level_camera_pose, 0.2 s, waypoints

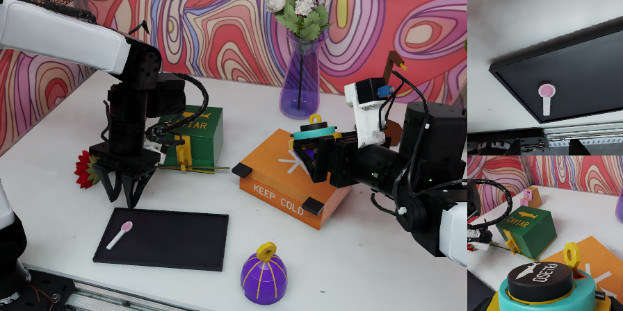R 135 377 487, -55 24 80, 83 25 50, 80. L -192 492 479, -15 93 -34, 91 0 -42, 33. Camera 566, 0 64 77, 100 0 0
R534594372445524580583525550080 L452623370485593466591500458033

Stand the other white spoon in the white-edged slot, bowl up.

R534594372445524580583525550040 L453630371484593466591500458034
